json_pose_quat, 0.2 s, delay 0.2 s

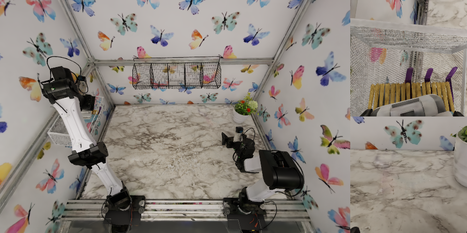R 372 -291 108, 96 13 -24, 13 -99 -3, 93. L 344 490 384, 50 31 -81, 14 -95 -28, 69. Camera -148 28 881, 65 3 -76, 3 -100 -2
{"right": {"position": [0.372, -0.291, 0.108], "rotation": [0.054, -0.785, -0.041, -0.616], "gripper": 0.093}, "left": {"position": [0.344, 0.490, 0.384], "rotation": [0.155, -0.950, -0.029, -0.270], "gripper": 0.069}}

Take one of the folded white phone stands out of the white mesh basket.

{"left": {"position": [0.346, 0.486, 0.401], "rotation": [0.163, -0.938, -0.030, -0.305], "gripper": 0.029}}
